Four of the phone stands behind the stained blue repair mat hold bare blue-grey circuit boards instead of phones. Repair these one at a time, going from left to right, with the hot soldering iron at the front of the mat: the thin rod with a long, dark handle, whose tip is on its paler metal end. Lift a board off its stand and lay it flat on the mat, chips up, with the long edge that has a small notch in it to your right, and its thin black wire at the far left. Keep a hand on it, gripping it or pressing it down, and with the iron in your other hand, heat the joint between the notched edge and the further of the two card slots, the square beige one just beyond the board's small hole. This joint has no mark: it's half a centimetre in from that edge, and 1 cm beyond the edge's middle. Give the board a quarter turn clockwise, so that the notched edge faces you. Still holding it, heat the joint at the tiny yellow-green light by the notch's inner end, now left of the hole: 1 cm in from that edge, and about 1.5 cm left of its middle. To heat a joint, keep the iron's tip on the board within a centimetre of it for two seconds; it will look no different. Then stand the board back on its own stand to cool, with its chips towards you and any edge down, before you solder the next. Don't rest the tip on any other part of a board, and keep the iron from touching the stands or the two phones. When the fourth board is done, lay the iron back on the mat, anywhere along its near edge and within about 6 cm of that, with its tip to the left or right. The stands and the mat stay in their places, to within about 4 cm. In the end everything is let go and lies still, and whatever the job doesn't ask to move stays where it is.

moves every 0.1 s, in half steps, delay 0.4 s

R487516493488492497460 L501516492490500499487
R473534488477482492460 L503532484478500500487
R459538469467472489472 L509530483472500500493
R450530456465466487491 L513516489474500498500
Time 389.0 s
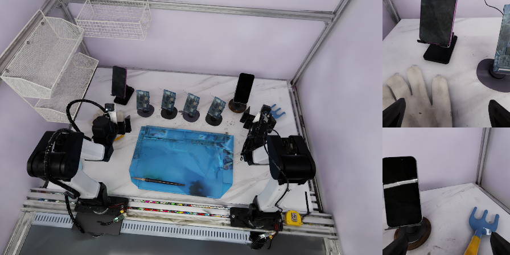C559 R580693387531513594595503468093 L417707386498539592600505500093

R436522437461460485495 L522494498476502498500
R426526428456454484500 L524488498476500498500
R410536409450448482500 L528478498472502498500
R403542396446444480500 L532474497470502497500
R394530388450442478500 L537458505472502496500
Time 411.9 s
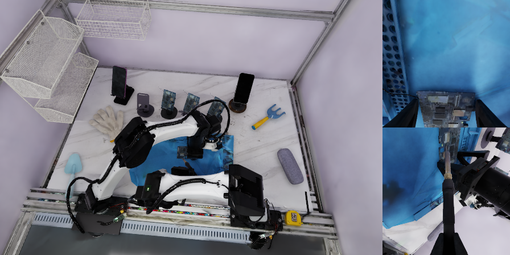C559 R504689315542565564495432573012 L505721347496600500502500400062

L499504488
L499502488
L499502486
L499504486
L499504488
L499502488
L499502488
L499502486
R494506504498498502490 L500502496498502500500
R483514507501494506490 L501502506502498500500
R483524515501494508490 L500502504
R484532519501494510490
R488540525501498510490
R486544527503498514490
R482542524503498516490
R482542520505498516490
R477534516505498518490
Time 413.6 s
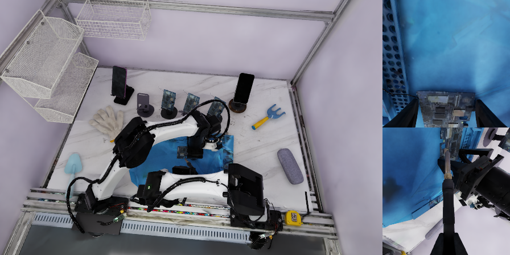C559 R507691317545564562492433574011 L505721347496600500502500400062

R477532514505498516490
R475528514505498516490
R477526512505498516490
R475524512505496516490
R475524512505496514490
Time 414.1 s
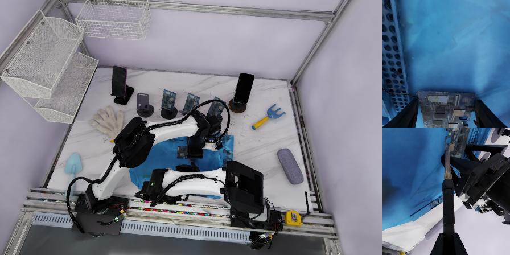C559 R509695319547564561491435575011 L505721347496600500502500400062

R475522512505498516490
R473520512507498515490
R475518510505498516490
R477516508505498514490
R476514506505498514490
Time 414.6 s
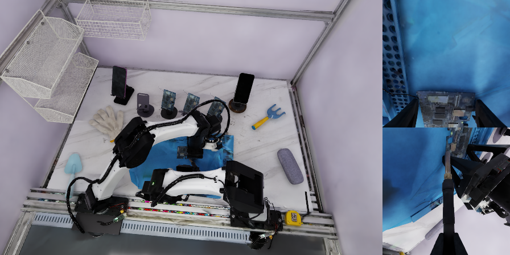C559 R509695319547564561491435575011 L505721347496600500502500400062

R476512506503498514490
R476512506503500514490
R480510504501500512490
R486508501501500510490
R488508499499500508490
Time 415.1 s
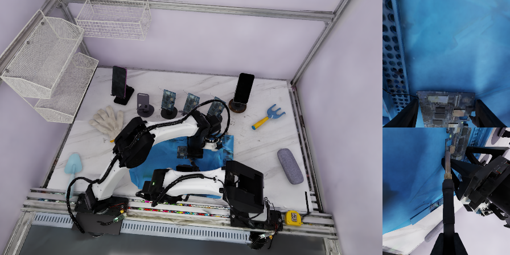C559 R509696320546563563491433574011 L505721348496600501502501400062

R490506497499502506490
R492506497499502506490
R496506494
R496504496
R496504496
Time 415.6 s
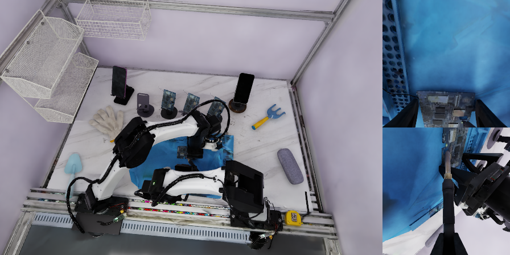C559 R507697321543563564493431572011 L505721348496600501502501400062

R496504496
R496504496
R496504496
R498504496
R498504496
R498504498
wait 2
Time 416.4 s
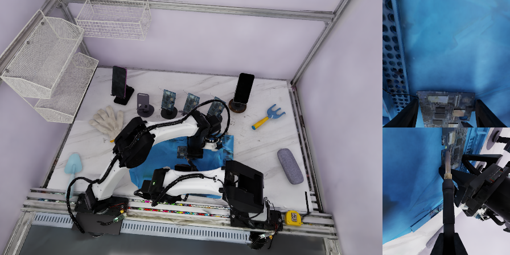C559 R507697321543564564494431572012 L505721348496600501502501400062

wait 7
R500496496
R501490494
R503480490500496498490
R507468485500494496490
R516450475499486494490 L502500498
R525432466501478492490 L500498498
R545418462501472492490 L504488504502496496500
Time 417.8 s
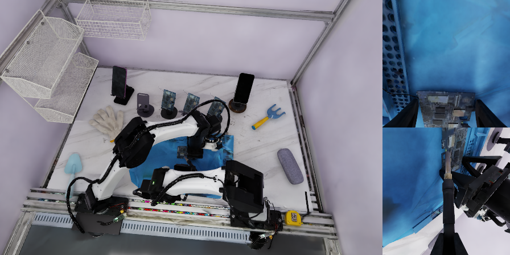C559 R506697321542565563496432573012 L505721348496600501502501400062

R567410466505470490490 L509480511505492492500
R594420478507474485490 L502466520511482485500
R609430485509476483490 L497452530516474479500
R622446496511482483490 L478430544522462472500
R629454503511488485490 L462410553525454468500
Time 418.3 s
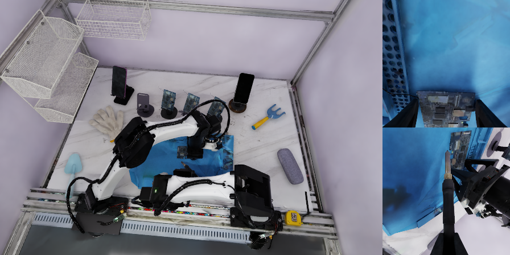C559 R507691313533569565490434575012 L505721348496600501502501400062

R617462510511492489490 L445384565533446461500
R603468513513494491490 L442362571538440453500
R578474516513496493490 L426356578542434446500
R561478515513496493490 L413360586543430444500
R544476516513496491490 L400370595543426444500
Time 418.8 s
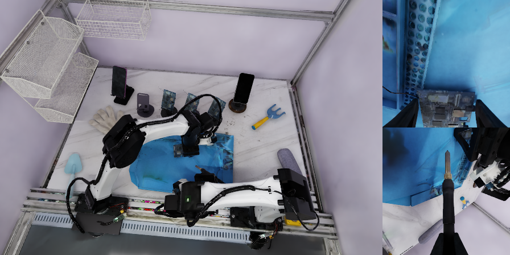C559 R526685310529569566483436575012 L498717353504599509523508403062

R533476515513496491490 L396376599545424444500
R527476516513496491490 L396380605547426444500
R527476516513496491490 L393384607548426446500
R527476516513496491490 L398390605546432450500
R527476516513496491490 L402396601544436454500
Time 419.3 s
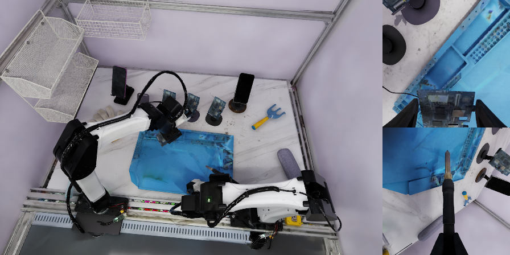C559 R533684309527570566484436575012 L477699367520591537566516427062

R523478514513496491490 L417408589539446461500
R515482513511496493490 L426414578537452465500
R507488509508496495490 L439422565532462471500
R501492506506498498490 L448430553528468478500
R498496504 L463438539523478484500
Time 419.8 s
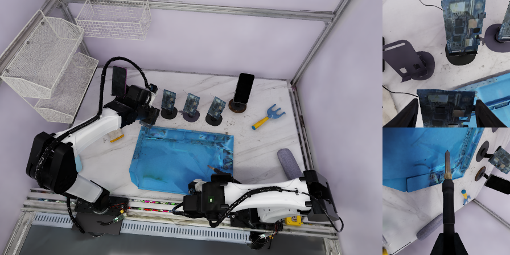C559 R535683310528568568482435573012 L454689385516576563594507467062

L474444530519484488500
L486450521517490491500
L491454517515494493500
L495454514516496495500
L497458512514498495500
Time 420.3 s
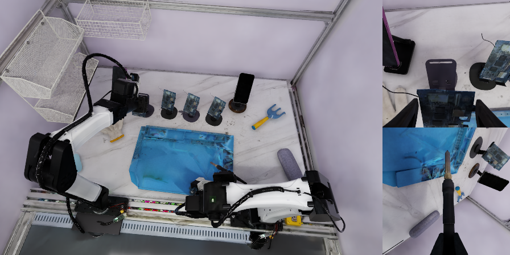C559 R536681311529564571479432570012 L444685394510569572599500486062

L497458510512498495500
L497460510512498495500
L499460508512498497500
L501462508512498497500
L501464506510500497500
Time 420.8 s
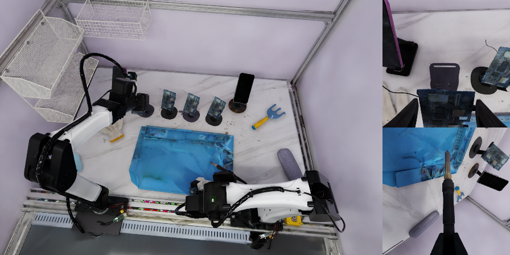C559 R536681311529564571479432570012 L444684395510567573599499487062

L501468506508500497500
L500478504
L500494502
L500504498
L500506498
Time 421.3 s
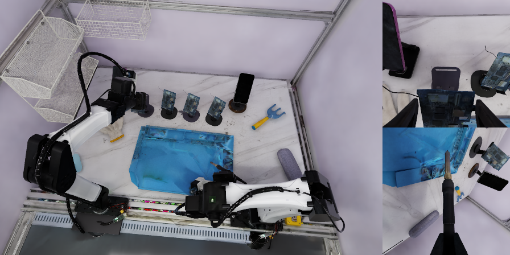C559 R536681311529564571479432570012 L443681396510564576599498488062

L500506498
L500506498
L500506498
L500506498
L500506498
L500506498
L500506498
L500506498
L500506498
L500506498
L502504498
L505500510504500500500
L506494524510502497500
L509498537512502497500
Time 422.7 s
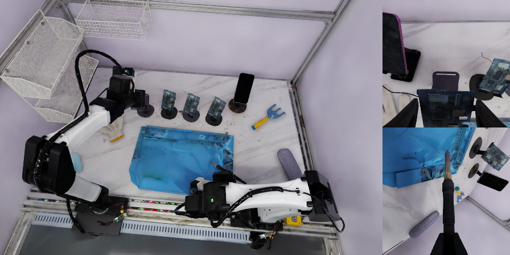C559 R536681311529564571479432570011 L443679396510563577599498488062

L508504549514502497500
L509516557512502499500
L511516561514502499500
L509520561514502499500
L509522557512502499500
L508522546510502499500
L507522536508502499500
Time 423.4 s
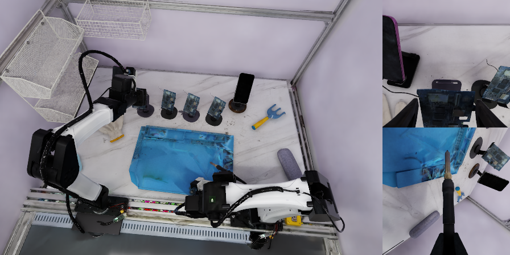C559 R536681311529565571479432571011 L444684403510561578599497489062

L508518521508502499500
L505520514506502501500
L504524504
L502532496
L501534494498502502500
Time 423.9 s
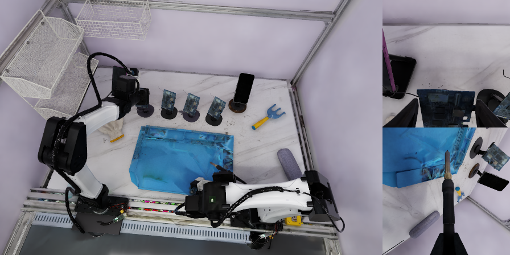C559 R536681311529565571479432571011 L444690409510560579599497490062

L504530496
L504522498
L504520498
L504518498
L504516500
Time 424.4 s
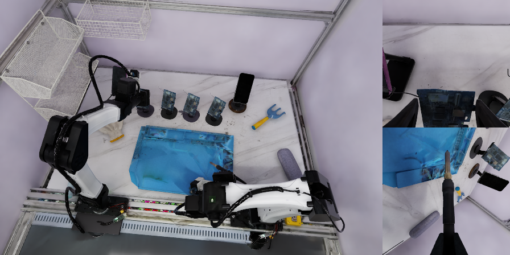C559 R536681311529565571479432571011 L444692409510559580599497490062

L504518500
L504516500
L502510498
hold
hold
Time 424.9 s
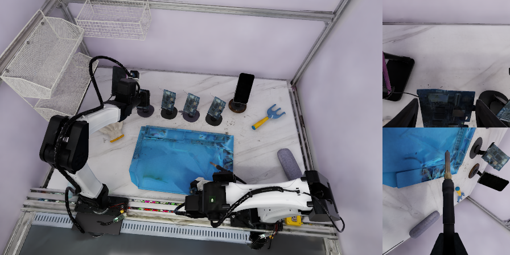C559 R536681311529565571479432571011 L444693409510559580599497490062

hold
hold
hold
L500500500498500500518
L500498500500500500518
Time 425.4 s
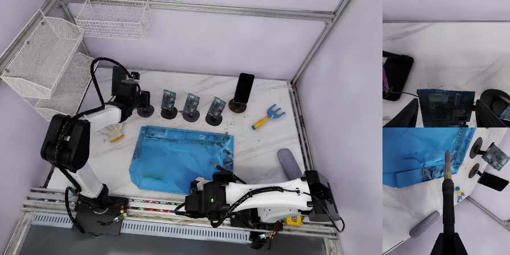C559 R536681311529565571479432571011 L444695409510559580599497489062

L500498500500500500511
hold
hold
hold
L499500492496500502500
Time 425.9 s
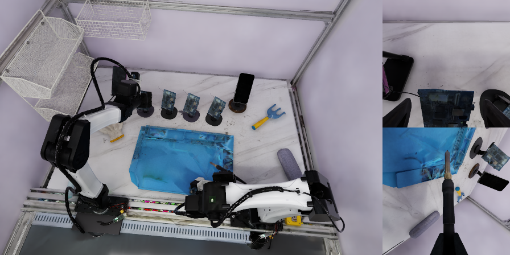C559 R536681311529565571479432571011 L444695409510559580599497489079

L497502484
L498496474494500502500
L497488466494502502500
L509480461492506503500
L523476460492510503500
L549478460492516505500
L565478464492520505500
L576476474494522504500
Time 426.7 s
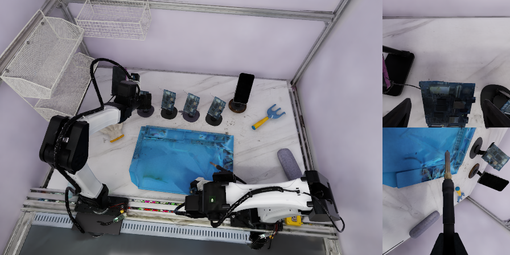C559 R536681311529565571479432571011 L444694406510562578599498489079

L577468485498522502500
L574472498500520502500
L572484502498518502500
L561498505496514502500
L547508504494512502500
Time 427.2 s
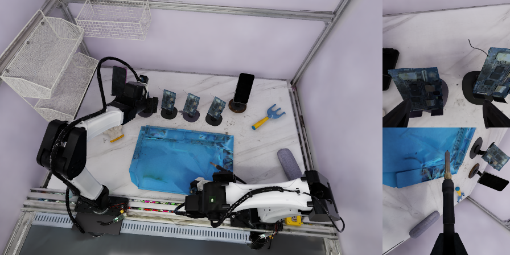C559 R536681311529565571479432571011 L456692400518565574597500476079

L526508502494506502500
L512502501
L508498501
L506498501
L506498501
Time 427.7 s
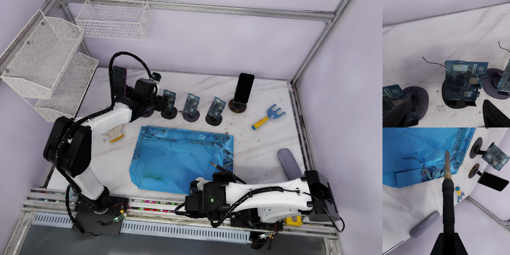C559 R536681311529565571479432571011 L467690401524565572595501468079

L508498501
L506500499
L504502500
hold
hold
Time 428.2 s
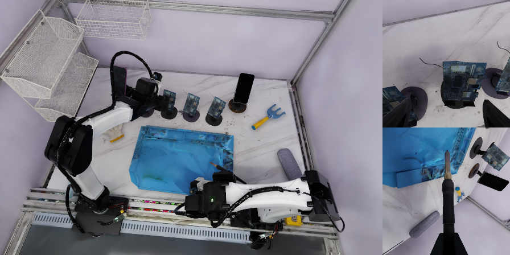C559 R536681311529565571479432571011 L467689401524565572595501467079

hold
hold
hold
L506498505502500498500
L511500511504498496500
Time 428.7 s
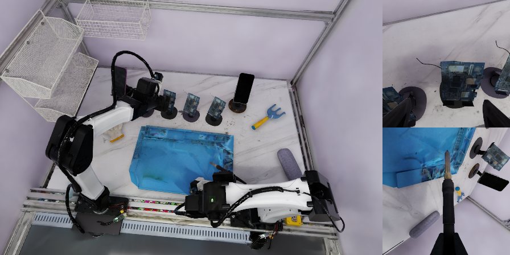C559 R536681311529565571479432571011 L468690401524566571594501467079

L517504517
L524506520503498494500
L528506524503498494500
L528504528503496494500
L528506528503496494500
L528508526503498494500
L520508520504496496500
L514504519504496496500
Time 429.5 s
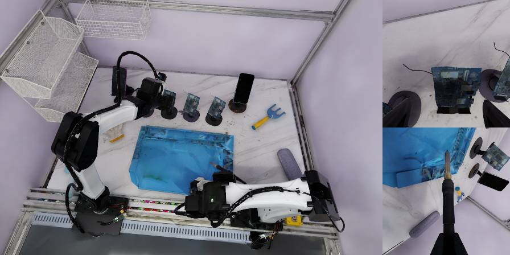C559 R536681311529565571479432571011 L472693403525567570594500466079

L507498515504496496500
L503494514506496496500
L501492512506496496500
L501494510504496496500
L501496508504496498500
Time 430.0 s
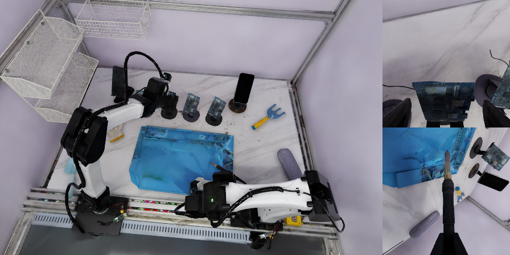C559 R536681311529565571479432571011 L476696406526567569594499465079

L499496508504496498500
L499496506
L498496504
hold
hold
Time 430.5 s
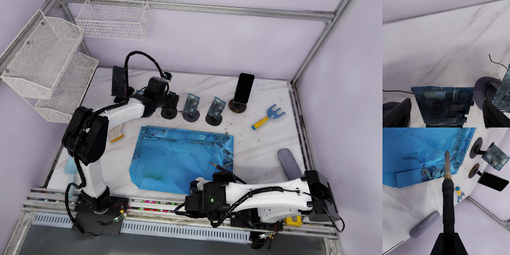C559 R536681311529565571479432571011 L476696407527566570594499465079

hold
L498504498
L498504498
L500504498
L500504498
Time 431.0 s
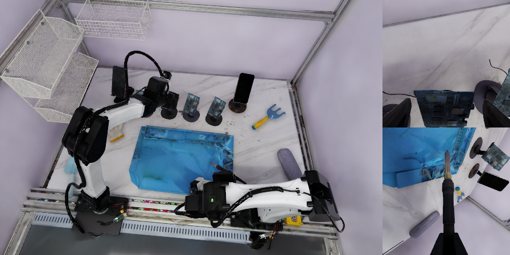C559 R536681311529565571479432571011 L476695408526565572594498467079

L500504498
L500504498
L500504498
L500504498
L500504498
L500504498
L500504498
L500504498
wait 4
L500502498498500500478
L500502498498500500478
L500502498500500500488
hold
hold
hold
L498502496496500500506
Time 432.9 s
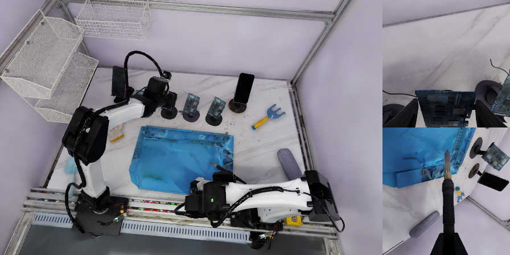C559 R536681311529565571479432571011 L476695408526565572594499467062

L498504494
L498500494494500502500
L496496494492500503500
L496488496490500505500
L496478498490500505500
L498464502492500503500
L501450508
L496438504
L492430497500496498500
L482432471496492498500
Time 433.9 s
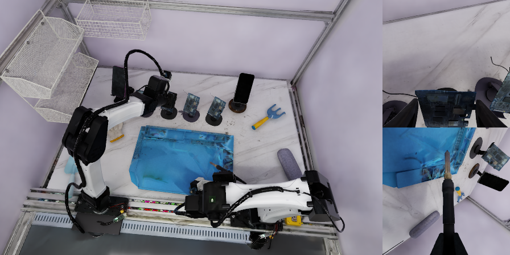C559 R536681311529565571479432571011 L476694407524569569594500467062

L474424450496488498500
L478426424490484497500
L482436403486482497500
L496476382472480500500
L505514367460476503500
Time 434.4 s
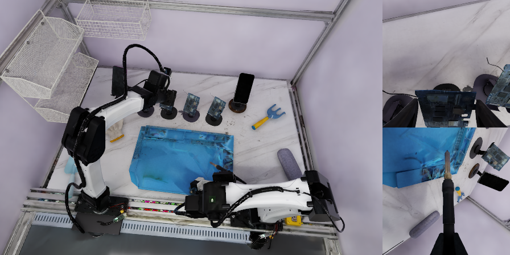C559 R536681311529565571479432571011 L474690404522573565595500469062

L526544361450476506500
L541556362445476509500
R498504498500502504490 L553560371443476509500
R494506499501506506490 L562566380439474511500
R490512499499508508490 L568572384439476511500
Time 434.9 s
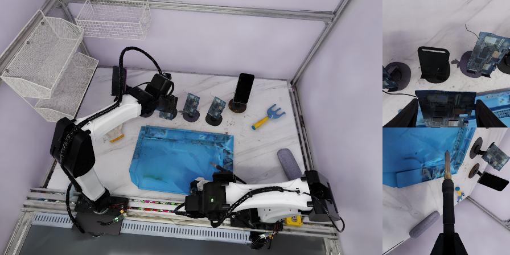C559 R536681311529565571479432571011 L479686382517583553597495476062

R488516499499512510490 L572572384441478509500
R482520500499514512490 L569566394447480509500
R480524498499516512490 L566562406451484508500
R474526500499516510490 L556554427460486507500
R470528503499514508490 L545550440468488507500
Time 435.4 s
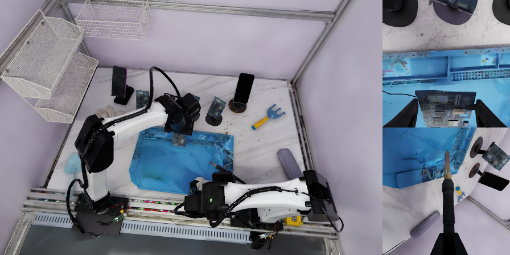C559 R536682311530565570481432571011 L495702359507597522599496485062

R468528507501512508490 L526542456476492506500
R467528509501510508490 L520534470482494505500
R469526511501508506490 L507524485488496503500
R469526513501506506490 L500516496492496503500
R475524514500506504490 L494508501494496502500
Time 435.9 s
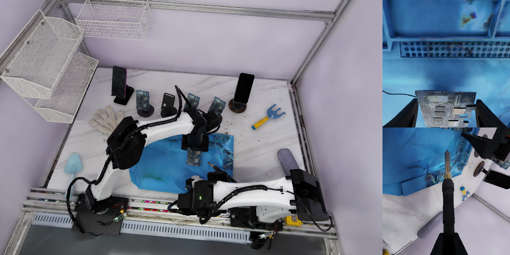C559 R532687312535565568486432572011 L508716345502600500600498491062

R479522514 L492510503494496504500
R483516511500502502490 L490510505494496504500
R487512511500500500490 L490508505496496504500
R491508509 L490506505496498504500
R493506507500500500490 L490506505496498504500
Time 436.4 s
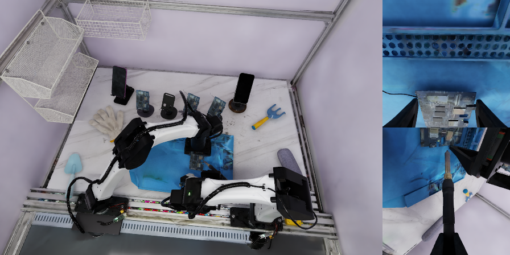C559 R528692315538565566490432573011 L510721344502600496600498491062

R494502504 L490506505496498504500
R494502502 L490504505496496504500
R494500502 L490504505496496504500
R494500502 L492504505496498504500
R494500502 L492504505
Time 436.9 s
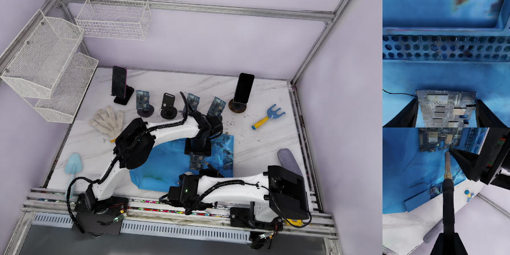C559 R527693316539565565491433573011 L510721344501600496600498491062

L492504505
L492504503
L492504503
L492504503
L492504503
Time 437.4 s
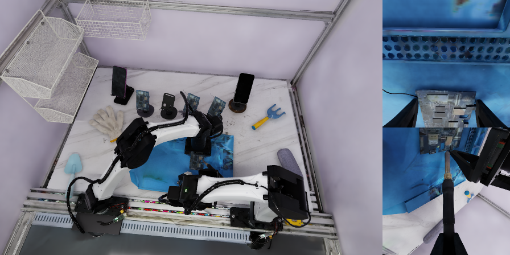C559 R527693316539565565491433573011 L510721344501600494600499492062

R494502504 L496502500500500500500
R491504509502496502490 L502500498
R491508511
R495510512502498504490
R503512512
R511516511
R515516507500500496490
R516516503
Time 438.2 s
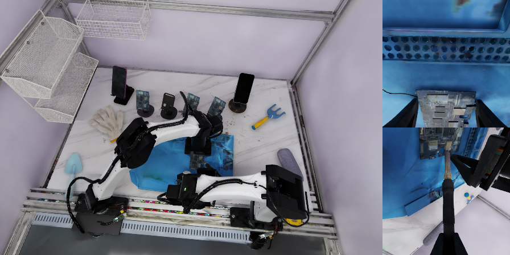C559 R525694317537566565492432573011 L510721344501600494600499492062

R514510501
R516510499501500494490
R514506499
R512506499
R512506499
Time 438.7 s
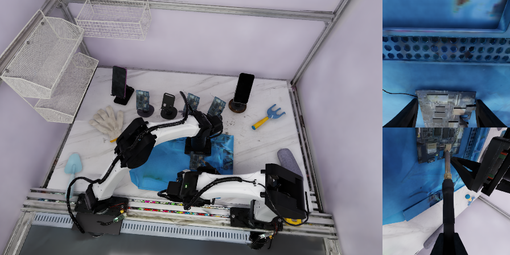C559 R526696319538566565492433573011 L510721344501600494600499492062

R512506499
R514506497
R514506497
R510504497
R506502496
R504502496
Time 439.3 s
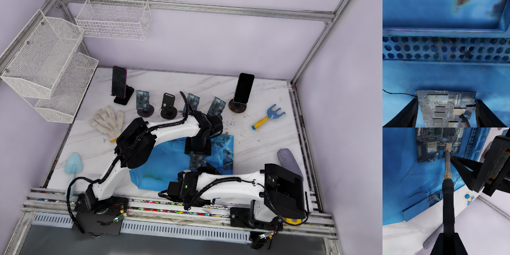C559 R526696319538565566491432573011 L510721344501600494600499492062

R504502496
R504502496
R502502496
R502502496
R504502496
R502502496
R502502496
R502502496
R502502496
R502502496
R502500498
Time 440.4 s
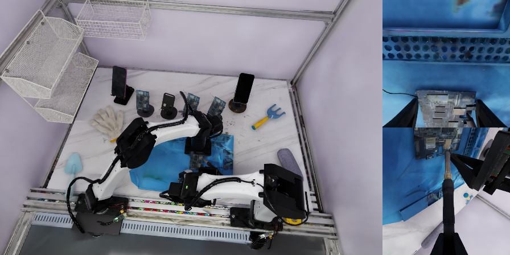C559 R527697319539564566490431572011 L510721344501600494600499492062

R502500498
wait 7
R500494498
R502490496
R503478488498498502490
R505466484500496502490
R512448473500492502490 L496496496498504500500
R514432471506488501490 L492492495498508502500
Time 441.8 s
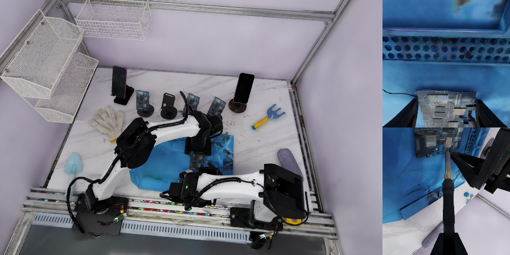C559 R528696319540564566490432572011 L510721344501600494600499492062

R510426473510486503490 L489486493498520504500
R506428475512486505490 L489478493498530504500
R491440483513484507490 L490472495498546504500
R477450488513484511490 L496464496498558500500
R464462497513486511490 L504460498500574496500
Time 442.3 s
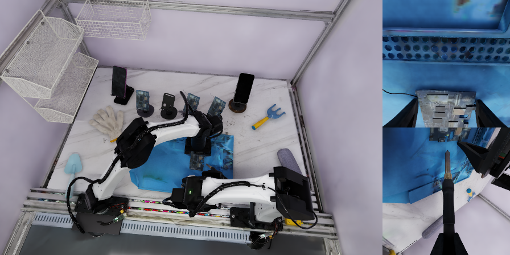C559 R531690312539567563485437576012 L510721344500600494600499491062

R458470504513488511490 L508458499501586494500
R455476510513492509490 L510464499503598494500
R451482514513492507490 L510472499502604496500
R447486516512494505490 L508478499502608498500
R445486519515492507490 L512478497502610498500
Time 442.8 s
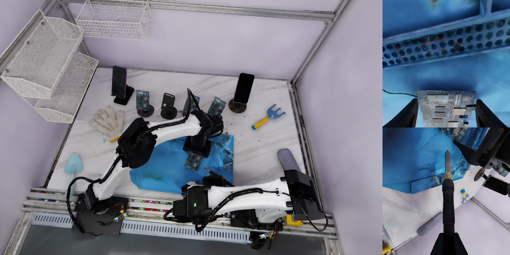C559 R528684307531568567480436574012 L509719344496600494592501460062

R443486519515494509490 L513478493502606496500
R444488521515494511490 L519476492503602494500
R442490523515498513490 L520478494503590492500
R442494525515500515490 L522480496503582492500
R446500527515504515490 L522486496503566492500
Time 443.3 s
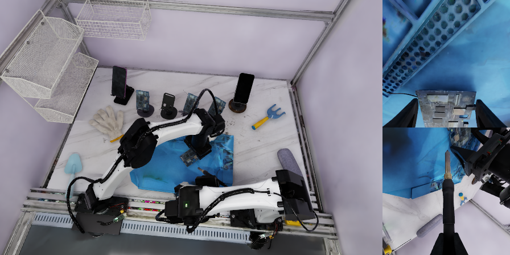C559 R522683307532567567479436574012 L508719346493600497553501416062

R448506528515508515490 L520492494503554492500
R455510532515512515490 L515498493501540492500
R457514534515514515490 L511502493499528492500
R461514533515514513490 L511500493499518492500
R462514531515512513490 L510498495499512492500
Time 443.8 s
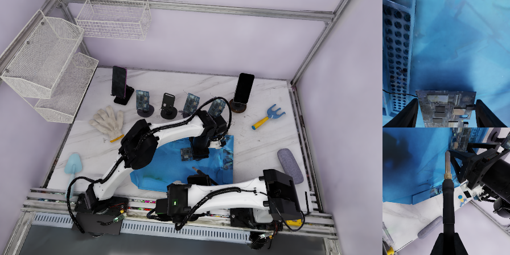C559 R516685308534567566481436575012 L509719346493600501513502401062

R466512529513510511490 L506500496499508492500
R468510527513508511490 L504502496499506494500
R470504525513506511490 L501502494499506494500
R472502520513502511490 L501504492498506496500
R473498518513500511490 L501504492498506496500
